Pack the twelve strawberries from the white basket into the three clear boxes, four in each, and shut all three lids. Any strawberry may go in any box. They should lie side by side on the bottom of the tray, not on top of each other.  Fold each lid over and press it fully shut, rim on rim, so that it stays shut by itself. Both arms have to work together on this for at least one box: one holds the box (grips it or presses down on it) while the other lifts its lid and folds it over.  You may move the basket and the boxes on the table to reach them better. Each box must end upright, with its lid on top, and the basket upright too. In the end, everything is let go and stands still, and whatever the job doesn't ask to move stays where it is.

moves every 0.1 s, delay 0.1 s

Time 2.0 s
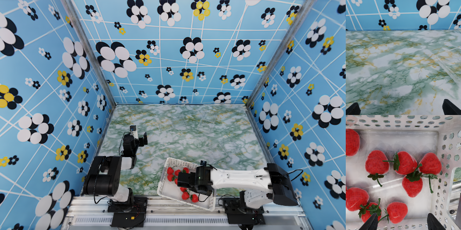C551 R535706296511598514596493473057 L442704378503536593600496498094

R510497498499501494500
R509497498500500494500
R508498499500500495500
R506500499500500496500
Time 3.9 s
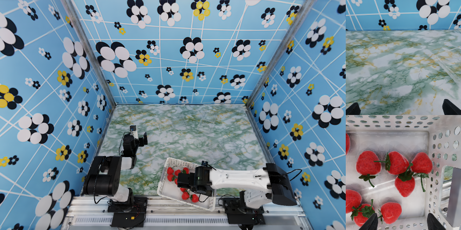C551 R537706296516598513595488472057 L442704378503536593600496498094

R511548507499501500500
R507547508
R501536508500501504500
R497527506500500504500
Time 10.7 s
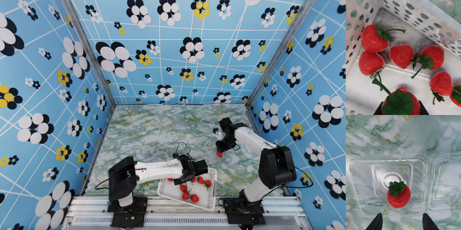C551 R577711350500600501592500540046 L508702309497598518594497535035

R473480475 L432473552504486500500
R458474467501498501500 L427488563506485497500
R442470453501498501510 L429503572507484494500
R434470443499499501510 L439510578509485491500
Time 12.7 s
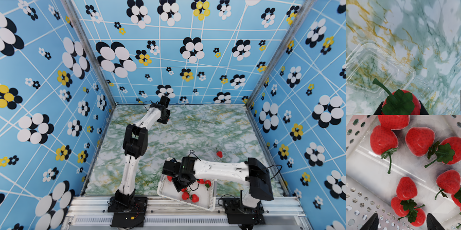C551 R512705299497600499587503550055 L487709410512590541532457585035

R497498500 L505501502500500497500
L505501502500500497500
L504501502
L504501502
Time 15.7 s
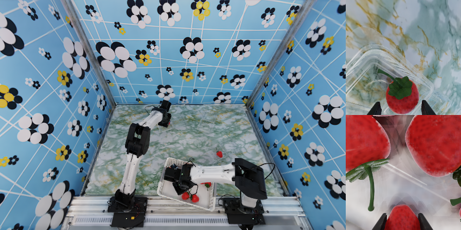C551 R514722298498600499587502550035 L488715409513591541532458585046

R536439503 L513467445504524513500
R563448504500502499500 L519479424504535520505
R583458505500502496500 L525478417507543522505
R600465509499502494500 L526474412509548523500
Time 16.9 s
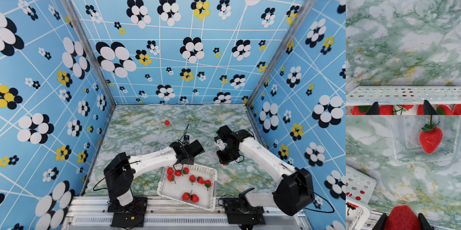C551 R572701331502600496594500533035 L518700329515592536597494477051

R500519580506492503500 L497516455506526518500
R499511558506494502500 L493510480505515512500
R499506541505496502500 L490507493504508509500
R501501521503498502500 L489505501503504507500
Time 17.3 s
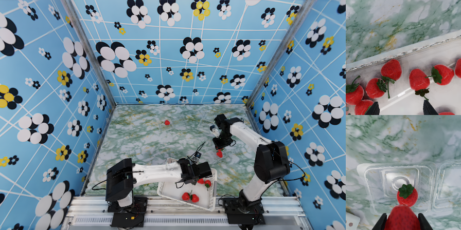C551 R572708354501600498592500538035 L521704313513592536587507451051

R501498511 L489503502502502506500
R501497504 L489503502502501505500
R501497503 L489503502502501505500
R501498502 L489503502502501505500
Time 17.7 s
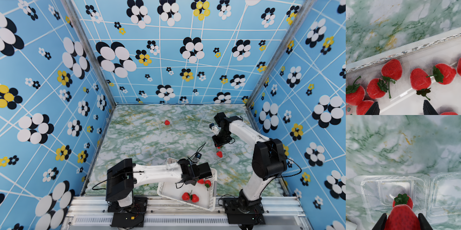C551 R572709358501600500592499539035 L521704314512592536586508450051

R501498502 L490503502502501505500
R501498502 L491502502501501504500
R500498501 L494501501501500503500
L496500501
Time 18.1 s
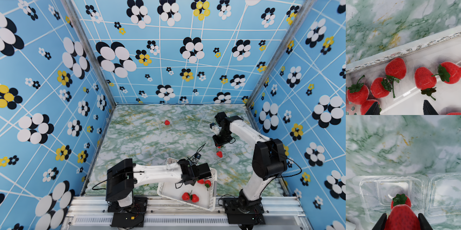C551 R573708359501600500592499540035 L519705314510592537585512449051

L498499500
hold
hold
hold
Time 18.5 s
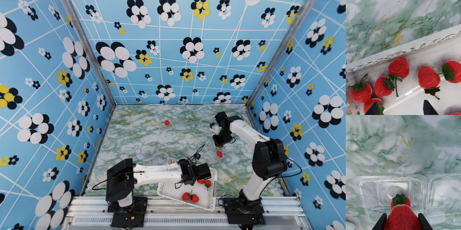C551 R573708359500600500592500540035 L518705314508592538585513449051

hold
R499505499 L501505503
R500510499 L502512506500501498500
R500523498 L503527513500502497500
R501535497 L506538520500503495500
R501541495 L511543522499504493500
R500540498 L516542521499506491500
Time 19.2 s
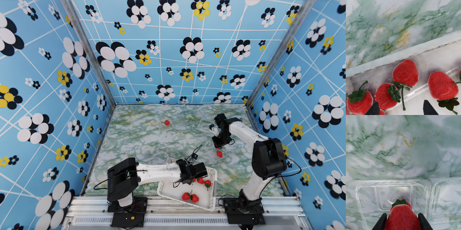C551 R573715358500600499592500540035 L515716319506592538585515449051

R499530501 L520530516499506490500
R499522502 L521520512499505490500
R499513502 L518510508500504492500
R500509499 L514504504499503493500
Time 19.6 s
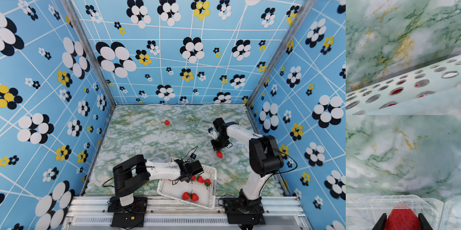C551 R573722358500600500592500540035 L516724322511592538584512446051

R500507497499500500514 L512501501499502495479
R501507496498500500510 L509501500498502496479
R501498495498500500506 L507496499498501496488
R501489495 L507491498498501497494
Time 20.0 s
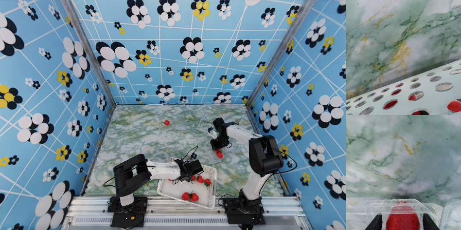C551 R572722359499600501592500540045 L518724323514592538583510445035

R501471495 L505469496499501497495
R501453497 L503447494499501497495
R501453499 L504428493499500496505
R501460496 L503420492500500495500
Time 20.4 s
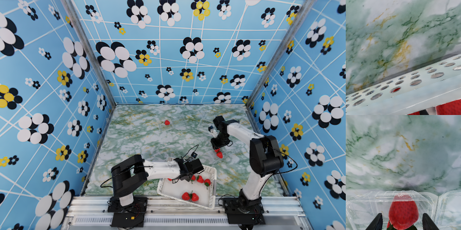C551 R572716359500600500592500540045 L518718323514592537583510445035

R503477491 L495437497498496496500
R503488490 L486456503496491498500
R498490487499498499500 L476473524493479494500
R494487484501496500500 L472478543492469489500
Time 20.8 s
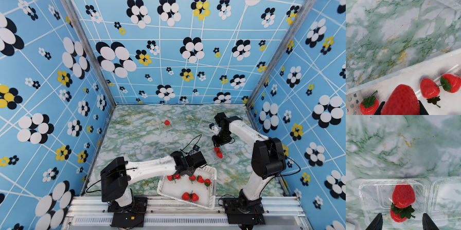C551 R572710358500600499592501540045 L517699325516591538586506450035

R483481469502490500500 L467485565492456481500
R474477453502484500500 L468490576492449475500
R462472434503477500510 L470497583493444470500
R457469423503474500510 L475502587494442468500
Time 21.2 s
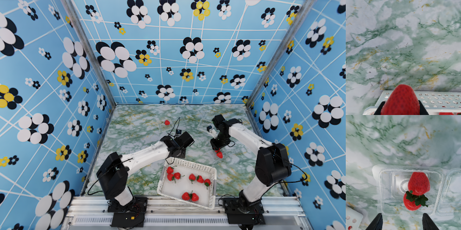C551 R564705348498600502585500553049 L501698348510592538599490500035

R454478416503472499506 L479507588494441467500
R455488414503472498500 L480507590495441466500
R463505422502477496500 L479504593496440465500
R470515434503482496500 L477503594497440465500
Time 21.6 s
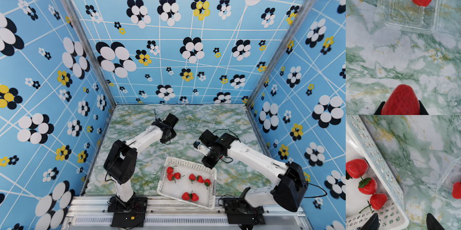C551 R545699319495600504558500581055 L489704376509592538574469559035

R481518457503490497500 L479503587497444468500
R486516475505496499500 L481504578497449470500
R492508492505501501500 L489504557497460475500
R497504500505503501500 L493505539497470480500
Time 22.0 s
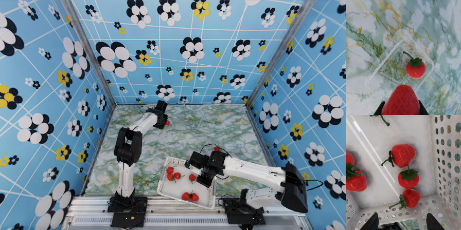C551 R540704306498600503547498588055 L481707401511590542529457585035

R500502503504503500500 L500502518497482486500
R502502502503502500500 L504499508498490491500
R502502502 L505497503498495494500
R502502501 L505496503499497495500
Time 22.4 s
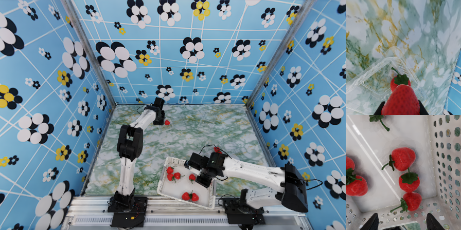C551 R539704306497600505549497587055 L479709407512590542507457590035

R502501501 L505497503499498496500
L504499503499499497500
L503499503
R500498500 L502500501
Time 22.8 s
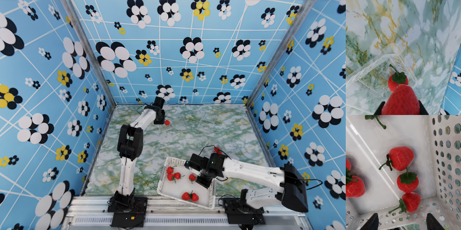C551 R540705306498600506550495587055 L480708408514590542504457590035

R499498500
hold
hold
hold
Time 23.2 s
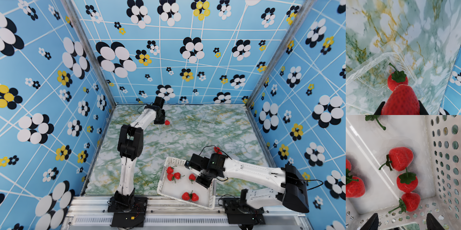C551 R540705306497600507550495587055 L480708408514590541504458590035

R500506501 L499505501
R500513502500499500500 L499510502
R501528505500498499500 L499522503500499501500
R500540508501498498500 L498533504
R499546510501497498500 L497539504500498502500
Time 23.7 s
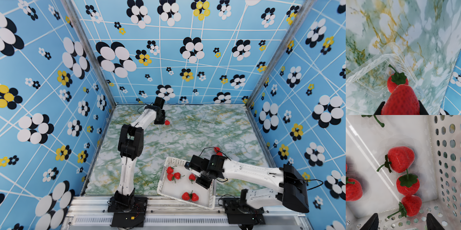C551 R541711306498600507549495587055 L480711408514590541504458591035

R497547513502497499500 L496540504500498502500
R494535513502497501500 L497529505502498502500
R493525512502497502500 L497518505503498502500
R493513509502498502500 L497509505503498502500
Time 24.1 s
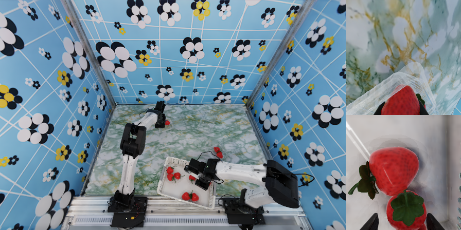C551 R542722308501600507547493588055 L480721408514591539503460592035

R496508506 L496505504503498502500
R499505503500499500474 L496505502502499502514
R501505502500499499474 L496505500501499502511
R503500501499499498486 L495497498500499502507
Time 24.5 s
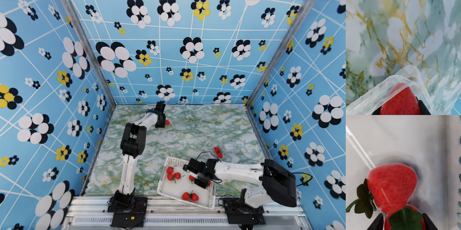C551 R539724310498600509547493588039 L481722410514590541503458591042

R503495500499499498494 L495489496
R504473501499500498494 L494471493
R504450501499502499494 L493453490
R506429509499512501504 L498447487502502503500
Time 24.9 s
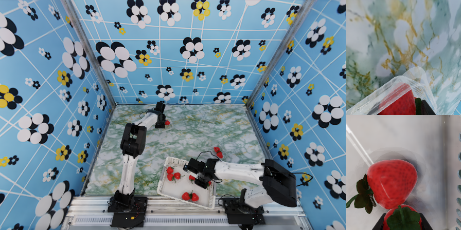C551 R540721309499600508547493588035 L480722408513591539503461592046

R512421514499521501500 L502444484505505504500
R526438522495537500500 L513452468505512508500
R535456525492549499500 L522464452503519512500
R539479529491560499500 L535475427500529517510
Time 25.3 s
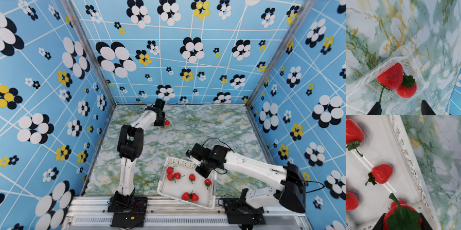C551 R540698318494599512567495574035 L481710403511591540508459591046

R536491531491565501500 L541478415499536520510
R531506535492568502500 L541477410500540521506
R528514538493570504500 L540475411501541521500
R524517541495570504500 L537476411501541521500
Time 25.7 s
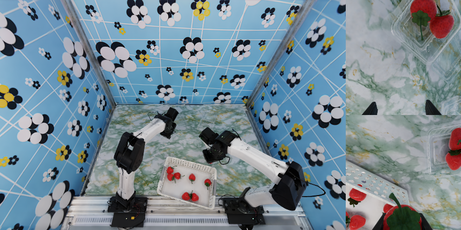C551 R553696331500600507598498518035 L497706376510594533546466582055

R520518545497571505500 L535479410500541521500
R516519546499568505500 L532483409498541521500
R515521545500565504500 L530485408498541521500
R511517536501552503500 L528492409497541521500
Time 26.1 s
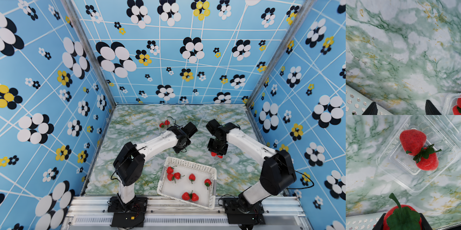C551 R562704344502600501587499450035 L514702348508596528582478553055

R507513530501542502500 L529494411498541519500
R502506520502527502500 L527500424498537516500
R499501513502517502500 L522512435498532516500
R498499508501509502500 L512516455498524514500
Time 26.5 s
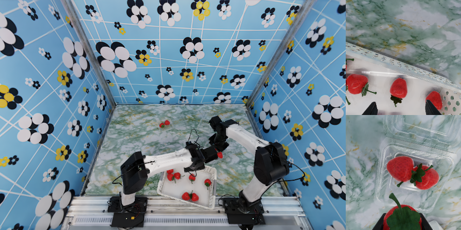C551 R566709351501600500561500421035 L527701318504597522599493513055

R498499505500505502500 L505512470499517511500
R498499504500503501500 L500502486500510506500
R498499504 L498495495501506503500
R499499504 L497494498501504502500
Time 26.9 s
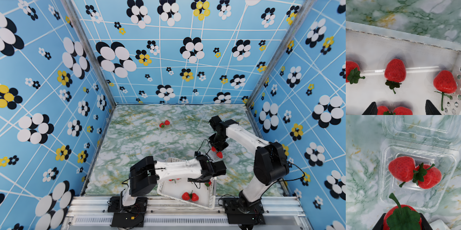C551 R565708352500600501557501418035 L531706309499598519600502497055

L496495499501503502500
L496495499501503502500
L496495499501502502500
L497495499
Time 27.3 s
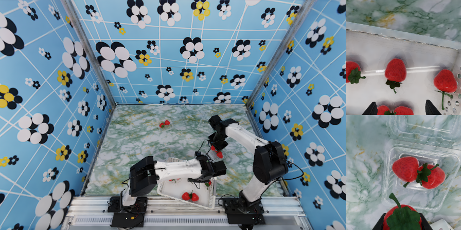C551 R565708353500600502556502417035 L530706308498598519600503496055

L498496500
L499497500
L499498500
L500498500
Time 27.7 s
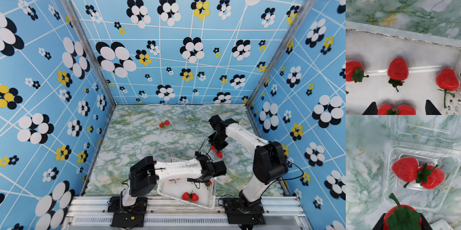C551 R565708353500600502556501417035 L529706308497598520600504495055

hold
hold
hold
hold
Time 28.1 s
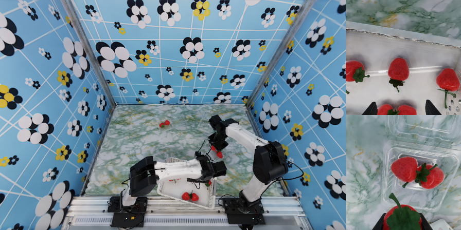C551 R565708353500600501556501417035 L529705308497598520600504495055

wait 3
R500505500500502500500 L500505502
R500511499 L499511503
R500523499500506500500 L498527507499501499500
R501535498500509500500 L496542510
R501540498499511500500 L495549512498501499500
R500539500501511500500 L498549514497501497500
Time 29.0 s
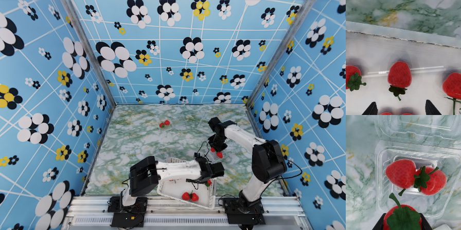C551 R566716351501600498551498414035 L528713310497598520600505494055

R499528504502509500500 L502542511497501497500
R499520504503507501500 L503536506497501498500
R499511504503505501500 L504526502497501499500
R499508501502503501500 L501520499497501500500
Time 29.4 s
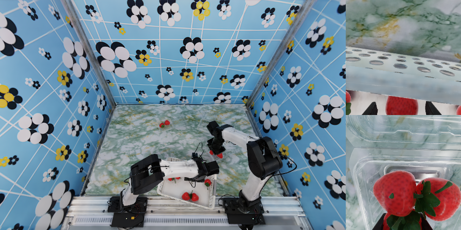C551 R565722352501600499545498411035 L528720313499598521600502493055

R500506499501502500514 L498516498497501500474
R500505498501502500511 L496516498496500501474
R501496497500501500507 L495511497496500502485
R501488496 L495504497496500502500
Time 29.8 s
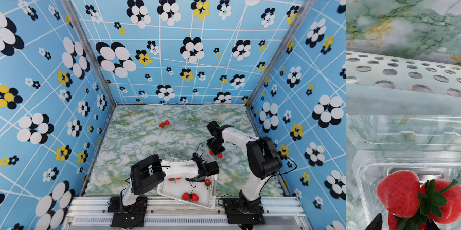C551 R565723353500600500544500410046 L529721313501598521600500493034

R501469497 L495482496497500502500
R500452498 L494461495497500502500
R497449496502496501500 L491443500498500501506
R496456488502491501500 L486433505
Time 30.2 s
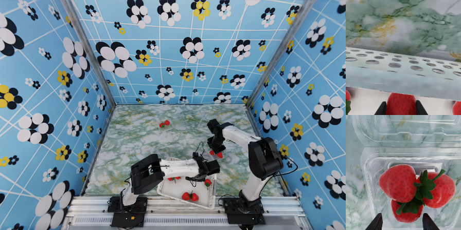C551 R565714354500600501543501410046 L529714313500598519600502493033

R492470469500478502500 L468440519501501500500
R486477458499465502500 L454452532502501501500
R477477447500450504510 L439469550503503501500
R471475440501439505510 L432482562505504501500
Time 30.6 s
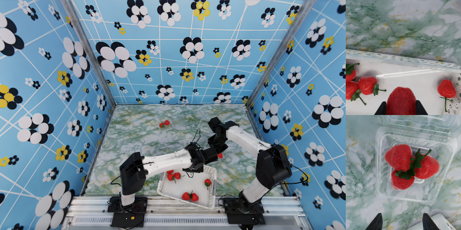C551 R562707347498600502560502420048 L522698321504597522600497494033

R466475441503432505506 L434499572506506501500
R463477443505429505500 L445508577508509499500
R460485450506428505500 L462515583509511497500
R458492456507428505500 L473517588510512495500
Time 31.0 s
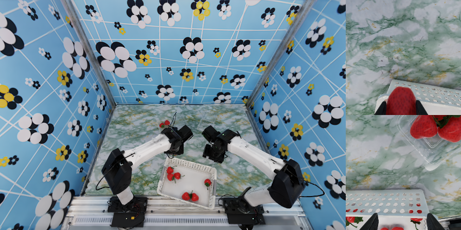C551 R550699329492600503596509475055 L498697344500597526600500497033

R452499465509429504500 L486517595511513494500
R446502472511429505500 L494520600511513494500
R438508481513429506500 L504515602512512493500
R432514489514429507500 L509510600513511493500
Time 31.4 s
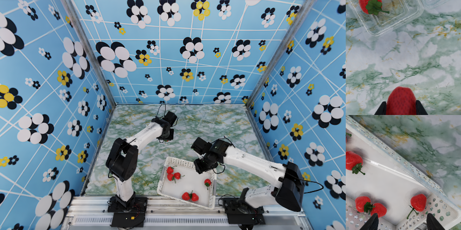C551 R536699316488599501589510545055 L487704372503595532600499492033

R433513496515436508500 L512507583511510493500
R435509500515442510500 L511507566509508494500
R448502503513456510500 L509505541506507495500
R459498505511467509500 L508503525505505496500
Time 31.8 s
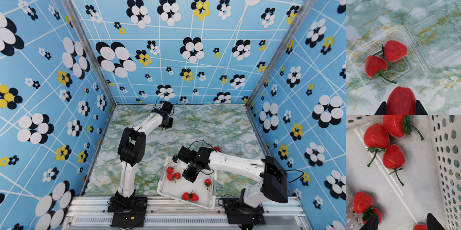C551 R520706312484599501546506589055 L488708397508591539599497486033

R473495505508480507500 L508500514503504497500
R482494504506488506500 L507499511503503497500
R487494502504492505500 L507500510503502497500
R489494502503495504500 L506503508502502497500
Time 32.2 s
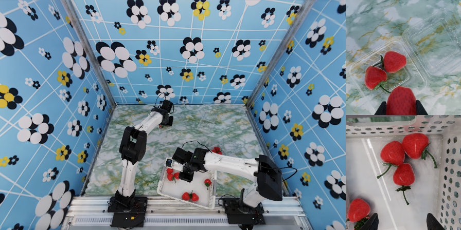C551 R514706313480598503527502596055 L488707400510591541599497483033

R489494501503496504500 L505503508502501497500
R490495501503497504500 L505503507501501497500
R491495501502498503500 L503501506
R494496501501499502500 L501499504
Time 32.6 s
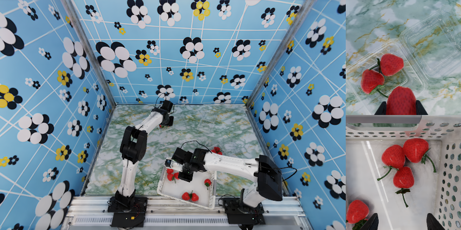C551 R512706313479598505524501597055 L490709401512590541598495482033

R496497501 L500497503
L500497501
L500498500
R501502499
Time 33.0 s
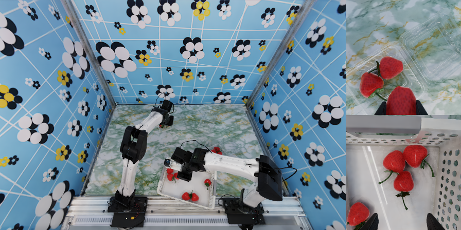C551 R511705313477597505524500597055 L490709402513590542598494482033

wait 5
R499507500 L500507501500498499500
R497513501500500500500 L501515503500496497500
R493528503 L501531505500493495500
R490541503500499501500 L501548504498490493500
R489548503 L499551502496490494500
R487546504 L499544501496491494500
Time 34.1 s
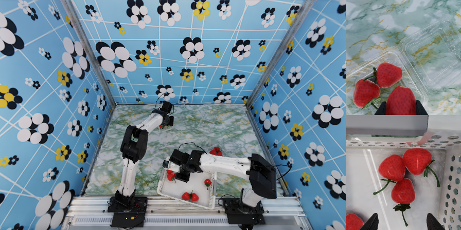C551 R509716314479598504524501597055 L490717404515589543599490488033

R486532504501499503500 L500526501498494496500
R488521504501499504500 L500513500499496497500
R492511502501499504500 L500509499499497498514
R497506501 L499510496498498499512
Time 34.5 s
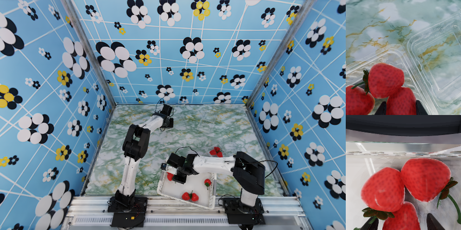C551 R506724315477597505523500597055 L491720405516588544599487491035

R500504499500499501474 L497503494498498499508
R503504498499499500474 L497494492497498500500
R504499497499499499485 L495476489497498500500
R505494497499499499494 L494458487
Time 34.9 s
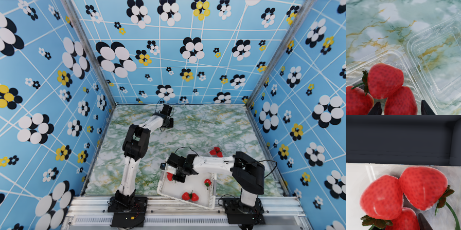C551 R504724316475597506523500597035 L491721405516589543599486492045

R507473497499499499495 L492452483500502502500
R508451496499499499495 L489450481502506504500
R513433501499499500505 L479461464503516511500
R518424505500499501500 L469478448501526519500
